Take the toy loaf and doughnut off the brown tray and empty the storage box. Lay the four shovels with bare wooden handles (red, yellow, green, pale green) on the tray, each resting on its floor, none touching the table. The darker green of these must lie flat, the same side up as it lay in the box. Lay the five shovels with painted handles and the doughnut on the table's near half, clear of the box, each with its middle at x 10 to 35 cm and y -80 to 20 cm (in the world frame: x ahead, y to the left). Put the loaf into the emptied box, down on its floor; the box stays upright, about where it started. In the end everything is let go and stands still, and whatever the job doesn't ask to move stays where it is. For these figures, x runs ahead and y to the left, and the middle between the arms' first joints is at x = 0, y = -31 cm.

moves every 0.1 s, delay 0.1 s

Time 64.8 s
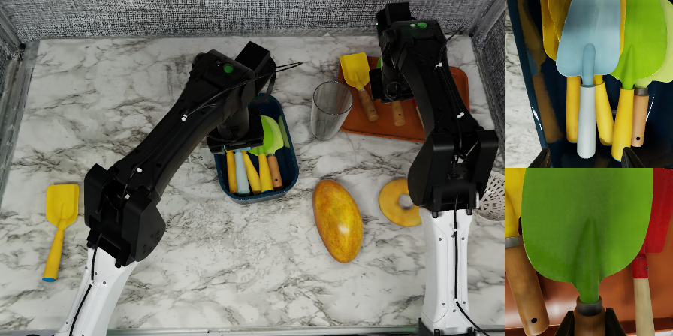C566 R581710383525595517596474503021 L494698347503600504598496518050

R500498500
R500498500
R500498500
R500498500
R500498500
R500498500
R500498500
R500498500
R500498500
R500498500
R500498500
R500498500
R500503500499501501490 L503501491499502501483
R500507500498502501490 L504501482496503502483
R499514500497502502490 L504512479495503503489
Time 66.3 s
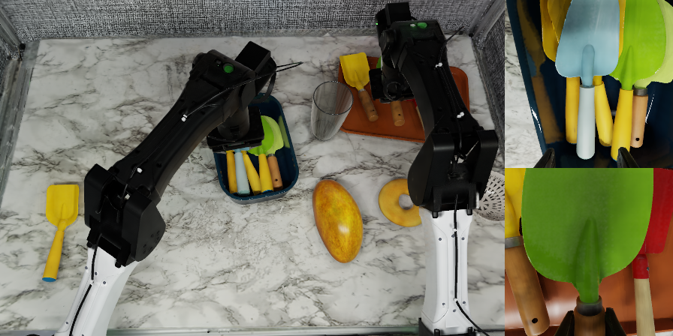C566 R581709384525595517597474503021 L494699347503600504598496518039

R499524499495503502490 L504519477495503503500
R500535497492503501490 L501528483496502502500
R500539495491502501490 L502526492
R501535494493502501490 L504517500503500497500
R501529494494502501490 L505510503505500496500
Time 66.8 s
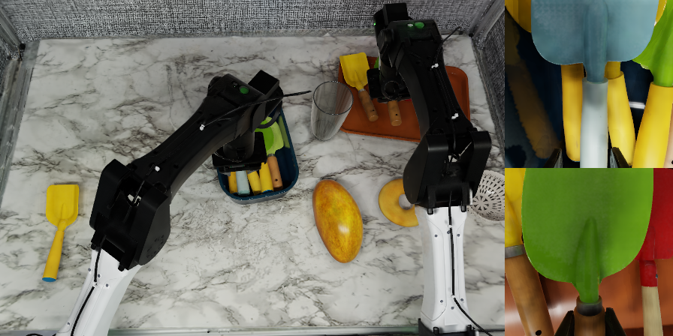C566 R580713385524596515597476503021 L494713340497600495599504515034

R502526496495502500490 L505504503504500497500
R502522499497502500490 L502502500503500498500
R502522499497502500490 L501498499502500498500
R502521499497502500490 L501497498
R502521498497502500490 L501497498
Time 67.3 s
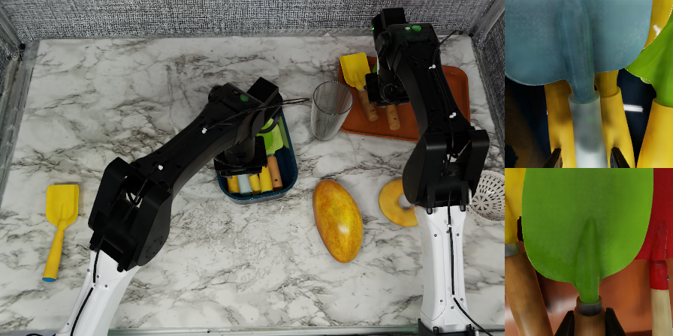C566 R580715384523596513597476504021 L495717341499600497599502514034

R502521498497502500490 L501497498
R502521498496502500490 L501497498
R502520497496502500490 L501498498
R502517497497502500490 L501497498
R502509497 L501498498
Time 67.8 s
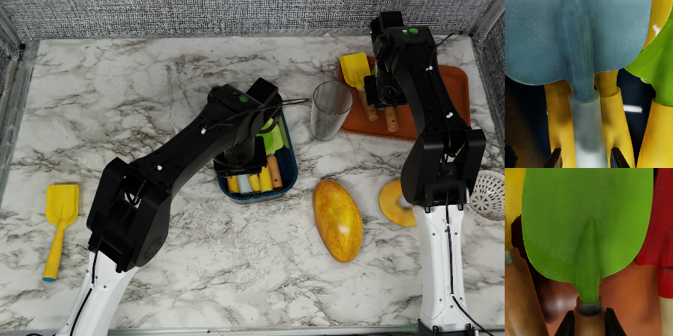C566 R580719384524597511597476503021 L495717341499600498599501514034

R502502499 L501498499
R502498501 L500498498
R501497501 L500498498
R501498501 L500498499
R500498501 L501498499
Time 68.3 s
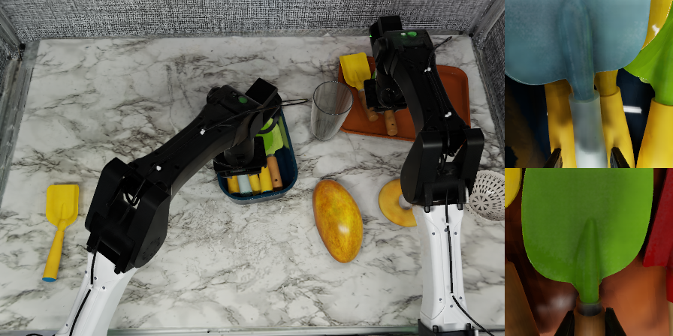C566 R580721383524597509597476502021 L495717341500600499599500514034

R499498500 L501498499
R499498500 L501498499
R500498500 L501498499
R500497500 L501498500
R500497500
R500497500
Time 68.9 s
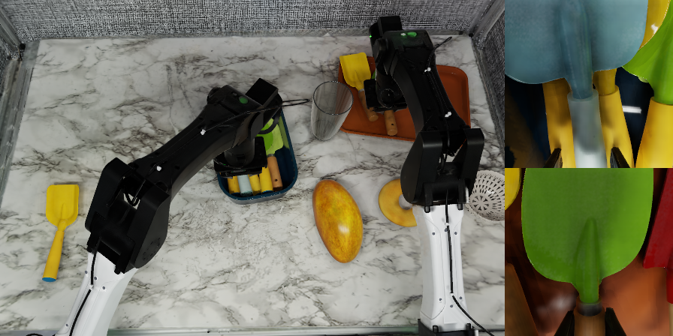C566 R580721383524597510597476502021 L495717340500600499599500514034

R500497500
R500497500
R500497500
R500497500
R500497500
R500497500
R500497500
R500498500
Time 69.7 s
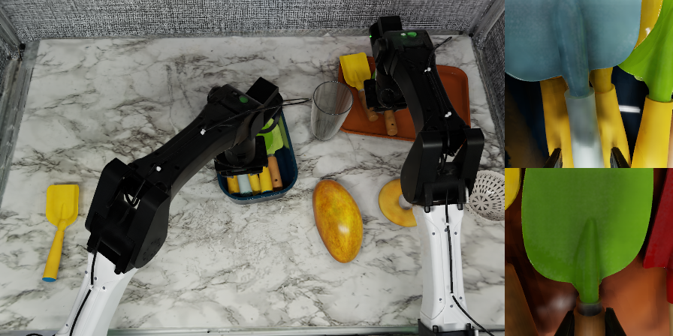C566 R580721383524597510597476502021 L496716341500600499599500514034

R499498500
R500498500
R500498500500499500516 L499501500500499500467
R500498500500499500516 L499501500501499500467
R500498500500499500514 L498501500500500501480
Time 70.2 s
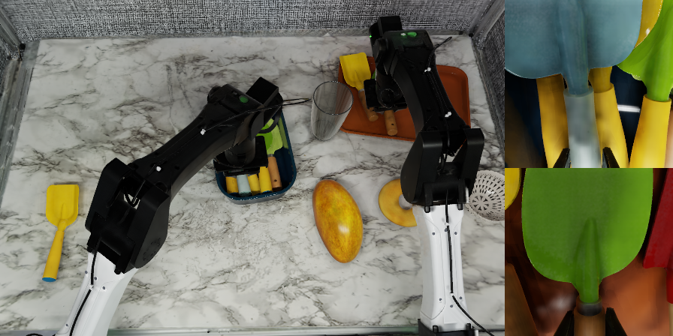C566 R580721383524597510597476502028 L496716340500600499599500515022

L498501500500500501480
L498501500500500501480
hold
R497491500501500500500 L499491500
R495481500503500500500 L498482500
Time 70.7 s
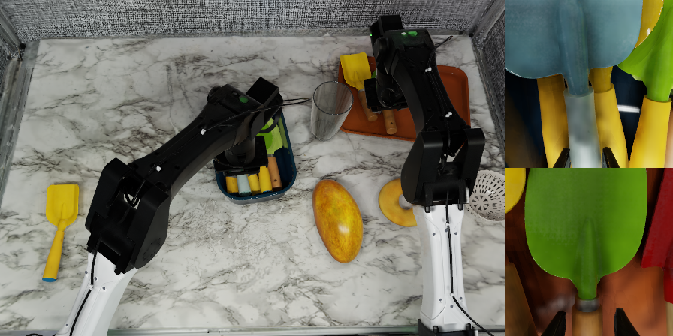C566 R580720383524597510597476503035 L496716340500600499599500515022

R493466500506500500500 L499469500501500500490
R491453501509500500500 L499460501
R493457487507501500500 L498451495502502498490
R494468473503501500500 L497444489503503497490
R495482451495501499500 L495444467500513495490
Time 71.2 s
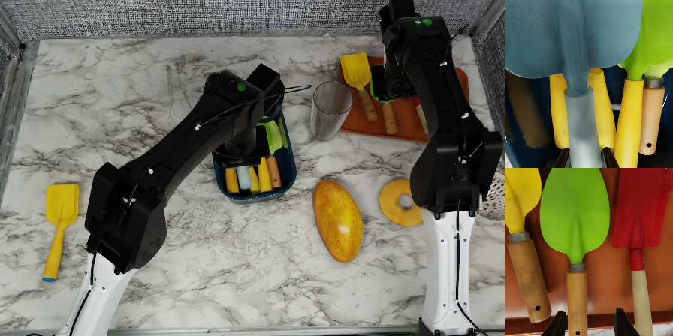C566 R580705381523596517597476501035 L496705341501600500599499515021

R496487443493500500500 L496443450497522493490
R497491442495500500500 L498452430493535490490
R497492444 L500464420490542489490
R496493456 L500479417488547488490
R495496466 L500486417487548487490
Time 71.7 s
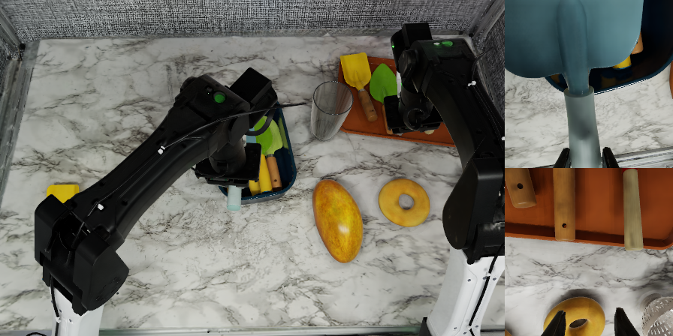C566 R582697355524597508597476503035 L494686320509599495598491485021

R494500480 L501497426487543489490
R495504486 L502503432488538490490
R495506495 L503519451489529494490
R495508500 L503533466489522497490
R495507503 L505548484492514498490
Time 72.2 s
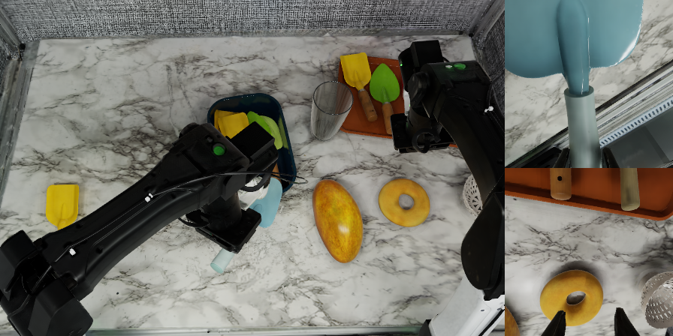C566 R582694345524597510597476503035 L493688293508596474581479446021

R495508503 L507559494494508498490
R495508502 L509562499496505498490
R495508501 L511558501497504497490
R496507501 L512545502499503495490
R497506501 L512536502500503494490
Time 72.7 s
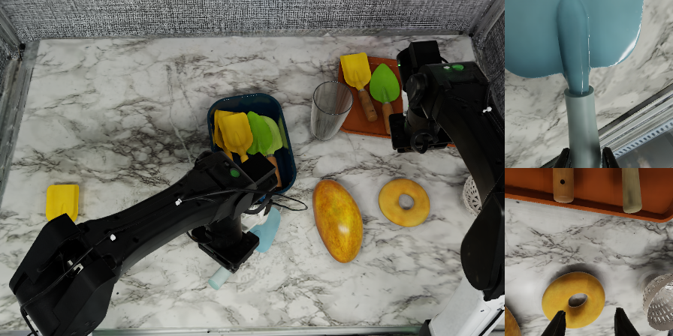C566 R581694346523597511597476502035 L492707290503595468578478442021

R499505501 L511529501499502495490
R500505500 L509526499498502496490
R500505500 L508520498498502497490
R500505499 L506514496497502498490
R500504499 L505510496497502498490
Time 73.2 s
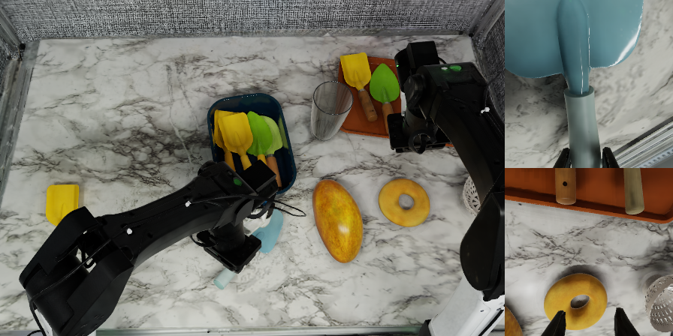C566 R581695346523597512597476502035 L493715292506595470577477441021

R500503499 L504509495497502498490
L503509495496502499490
L503508494496502499490
L502507494496502499490
L502504496
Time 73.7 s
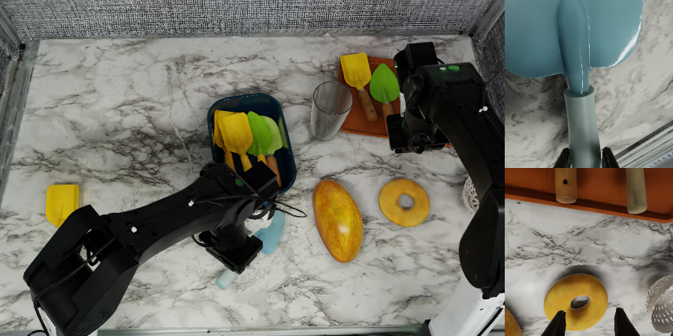C566 R581695346523597511597476502035 L494716291506595469576475440021

L501501498
hold
hold
hold
hold
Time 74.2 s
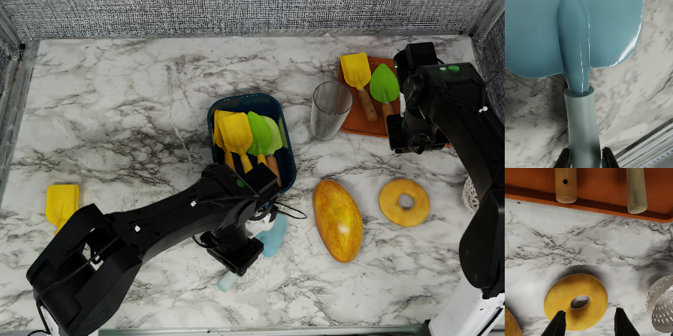C566 R581695346523597511597476502036 L495717290507594467575473440021

L499500500500500501530
L499500500500500501530
L499500500501500500525
hold
hold
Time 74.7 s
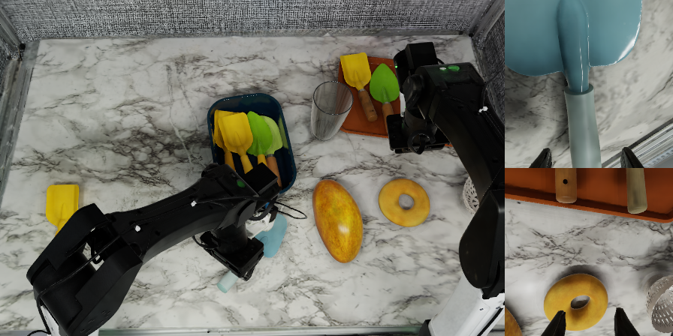C566 R581695346523597511597476502036 L494717290507594467575473440049

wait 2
L498490503
L496481504
L495466506501499500500
L494451508
L498446520504493500500
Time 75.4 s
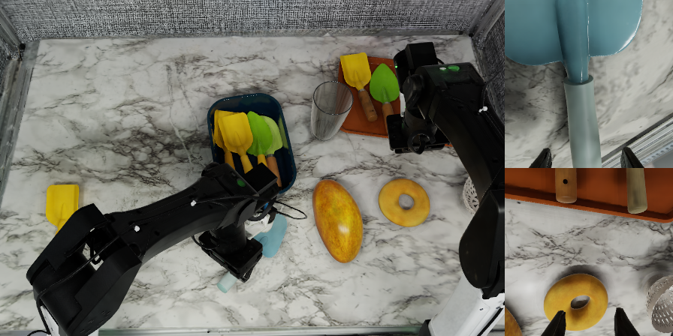C566 R581696346523597511597476502036 L494715290506594466575473440049

L497448530505487501500
L498458547507475504500
L499465560508465507500
L500477568509457509500
L500489570509452510500
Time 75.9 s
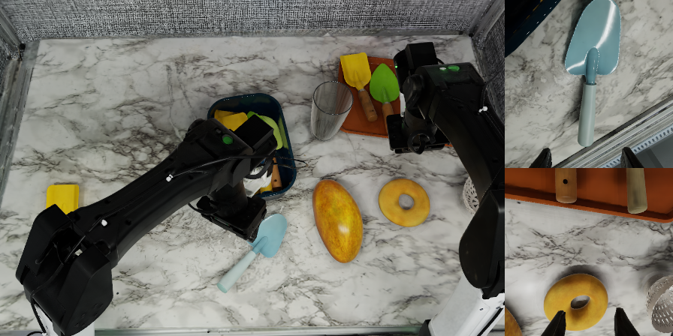C566 R581696346523597511597476502036 L497697307515597478586477455049

L499501569509450510500
L500506570510449509500
L501511570511452508500
L502515570511455507500
L501514562510464505500
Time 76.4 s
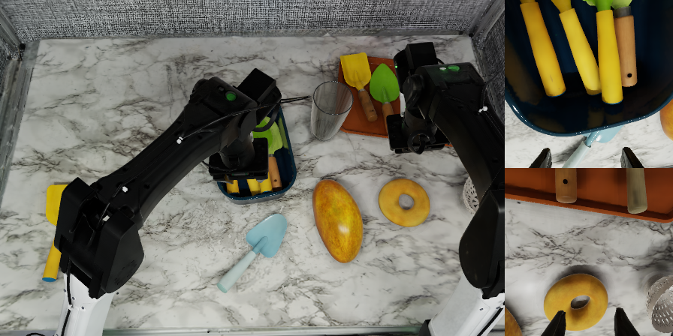C566 R581696346523597511597476502036 L499698332512599497599488505049

L499512554508471504500
L495507538506479504500
L494503528504485504500
L491501515502490504500
L491501509501493503500
